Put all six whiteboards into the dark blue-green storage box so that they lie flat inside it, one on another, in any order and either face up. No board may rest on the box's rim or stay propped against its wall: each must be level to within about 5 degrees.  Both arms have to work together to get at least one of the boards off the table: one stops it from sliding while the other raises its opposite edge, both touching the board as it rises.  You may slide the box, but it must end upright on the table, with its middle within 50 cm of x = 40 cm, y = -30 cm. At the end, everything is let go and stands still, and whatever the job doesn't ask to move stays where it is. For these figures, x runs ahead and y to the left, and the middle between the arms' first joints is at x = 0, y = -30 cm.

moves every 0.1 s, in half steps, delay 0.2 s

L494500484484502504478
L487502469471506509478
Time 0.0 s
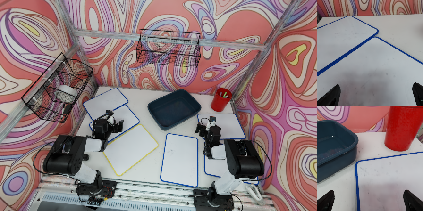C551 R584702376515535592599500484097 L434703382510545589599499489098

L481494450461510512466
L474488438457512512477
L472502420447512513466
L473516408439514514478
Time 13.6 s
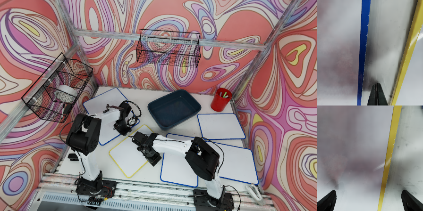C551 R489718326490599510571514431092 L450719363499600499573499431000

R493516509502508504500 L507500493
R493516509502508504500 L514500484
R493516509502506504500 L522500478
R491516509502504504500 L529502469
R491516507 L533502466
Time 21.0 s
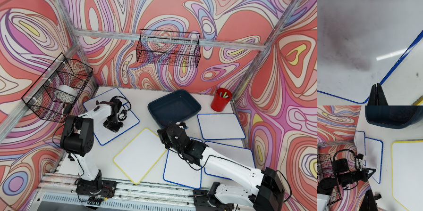C551 R503667343447551568531586460000 L435712364490599497589508456000

R534440535517494512500 L394452579541472530500
R531444531517490512500 L393456577541472530500
R534450535519490512500 L389460578539472532500
R547452547520492514500 L371464578540466534500
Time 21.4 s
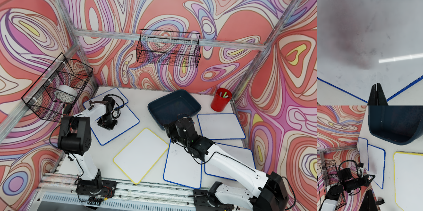C551 R512664350448549570529587461000 L423711369484599502593515468000

R534450535522492514500 L387464570535470533500
R528450533524490514500 L384470568536470535500
R530450539524490514500 L382472568534468535500
R543452550526492513500 L367474572536464537500
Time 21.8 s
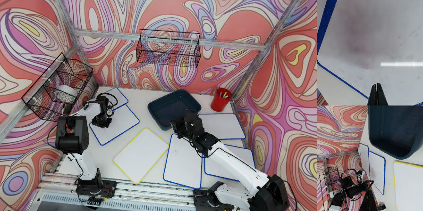C551 R520665356450548572526588460000 L414712372480598506595521479000

R532454541525492511500 L380470563532468535500
R526466540523490510500 L386464564534468537500
R531472545523490510500 L388458566536466539500
R542474554525492509500 L380460567538462540500
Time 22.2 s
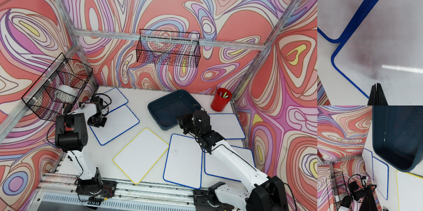C551 R529664363450544575522590462000 L404715375474596507596527490000

R550476561527494509500 L378462561537458543500
R544476560529492509500 L387458558537456543500
R542474560529490509500 L397454557537456543500
R538474558531490507500 L411454551534464539500
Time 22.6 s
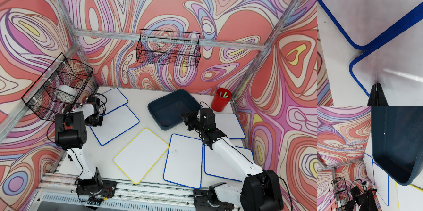C551 R538668371451542576518591462000 L395717378467594508594533504000

R532472553531490507500 L420456542530472535500
R521466546531490505500 L429460537525480532500
R516462539531492505500 L433462533523482528500
R509456531530492503500 L435462529521484528500
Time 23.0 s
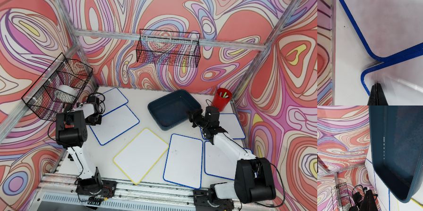C551 R546674380451538578514592464000 L391717381460591510591538515000

R507454529530492503500 L436464527519484526500
R503458528528494501500 L438466524519484526500
R503460528526494501500 L440468524517484526500
R503460526526494501500 L440470524517486526500
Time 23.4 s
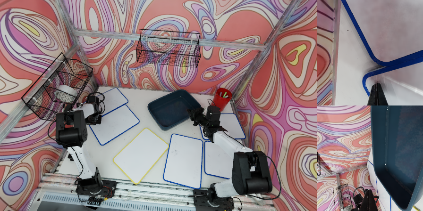C551 R548675383450535580512593467000 L391717382459591511591539516000

R505458526526496501500 L440472522517486526500
R505456526526496503500 L440472522517486526500
R505456526526496503500 L442474520515486525500
R504454522524496502500 L442474520515486525500
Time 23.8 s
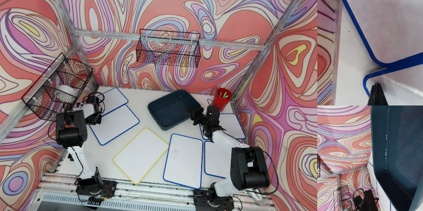C551 R549676385451534580512594468000 L391717382459590512591539517000

R502452516522496502500 L444474518515486525500
R499450512522494502500 L444474518515486525500
R499448512522494502500 L444474518515486525500
R499450512520494502500 L447474515512486523500
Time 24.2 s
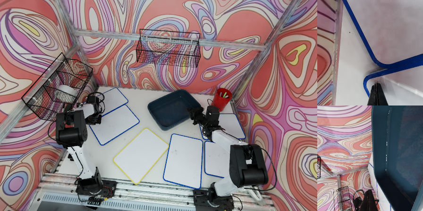C551 R549677387451532581512594469000 L390717382458590512590539517000

R499452512520494502500 L457476512510490519500
R499454510518496502500 L471476511508494515500
R499462510516496500500 L483480510505496512500
R499472506512498501500 L490484505503498508500
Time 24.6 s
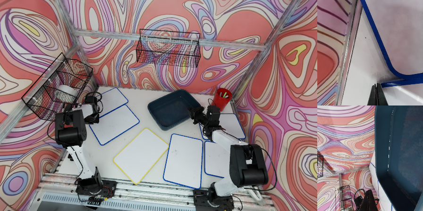C551 R550675387450529581511595473000 L385717384453587514587544523000

R500484502506498499500 L496486504
R500496500 L500488504
L503490506
L503490506
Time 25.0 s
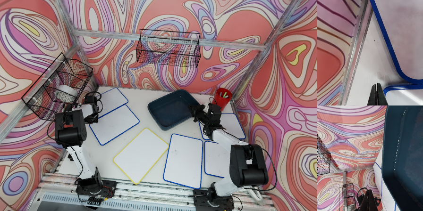C551 R549671389448524582511597479000 L383716384448585514584547525000

L503492506
L502492504
L504494502
L504496500
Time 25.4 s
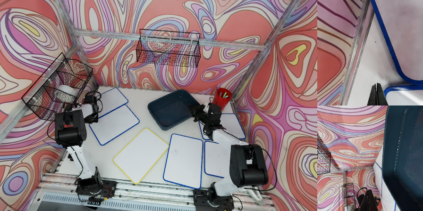C551 R549671389448524582511597479000 L383715384448584514584547525000

L502496500
L500496500
L502496502
L502496502
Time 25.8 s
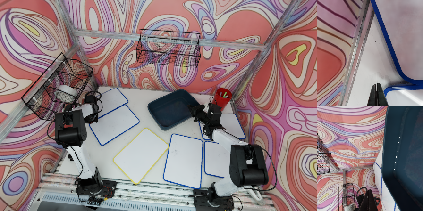C551 R549671389448524582512597479000 L383715384448584514584547525000

L502496502
hold
hold
hold
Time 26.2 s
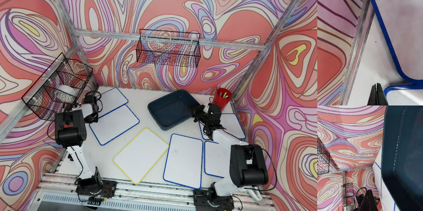C551 R549671388448525582512597478000 L383715384448584514584547525000

hold
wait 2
R484508480489498491518 L521496492493514495500
R468518461478494480518 L545488485489526487500
R454526440473492477532 L564484475484532486500
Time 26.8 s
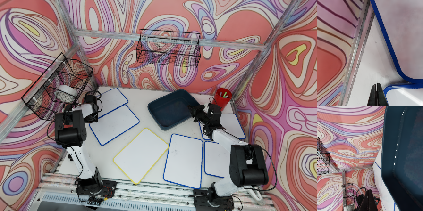C551 R549672388448525582512597478002 L383714384449585514585547525000

R440528428473490475519 L577486468482536484500
R442542422471492475510 L584498459478536484500
R464544443476496480500 L560512462479526488500
R468548443474498481518 L558514458477524488500
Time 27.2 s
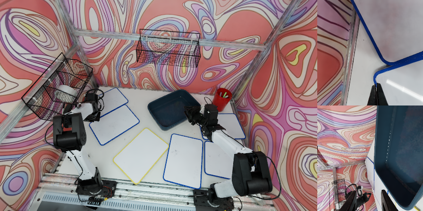C551 R542672381447537576522593470035 L391708384456588520590542513000

R466550439472498479518 L562512457477526488500
R452548424471496475510 L574506452476530486500
R466532441480498482500 L558506460481524490500
R472530445480500480519 L556506458481524490500
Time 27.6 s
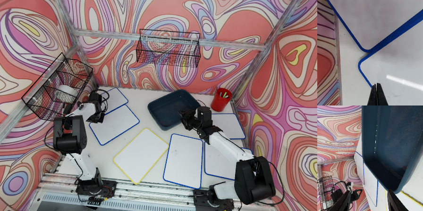C551 R535677372449551569532586460053 L401707380463591519593537500000

R470532443478500480518 L558510456479524490500
R459536432473498477510 L571508450477528488500
R468526445480498484500 L556510458481524490500
R474526444478502484519 L556510458481524490500
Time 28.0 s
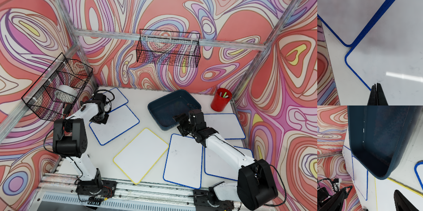C551 R527682363452562562542578454071 L410705377470594518594532488000

R472530441478504482518 L558510456479526488500
R461532430474502479510 L569508451477528488500
R470526445480502484500 L556508458481524490500
R479534448478504480500 L556506458481524490500
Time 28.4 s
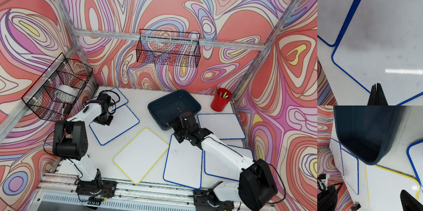C551 R520684355455571554550570449089 L419704374477596516593527475000

R476546442473504477500 L558504458481524490500
R465552431469502473500 L568504455481528488500
R474544444476502478500 L555504464483524490500
R482548444475506476500 L555504466485524489500
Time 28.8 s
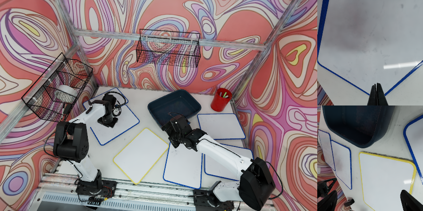C551 R513686347459578546557562446089 L428703369483598512591520463000

R482550440473506475500 L559504466483524490500
R467552429471502473500 L571504463483528488500
R478544444476502478500 L557504470485524489500
R486548443477504476500 L544514473485524489500
